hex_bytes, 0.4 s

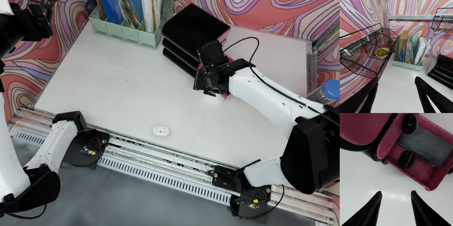R 141 593 371, 1 89 46, 99 7 -15, 56. L -330 309 402, 4 27 96, 100 0 -4, 72. Camera 696, 0 92 39, 100 0 0

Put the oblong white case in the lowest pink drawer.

6896A37679407704B76978008008008008008003F8
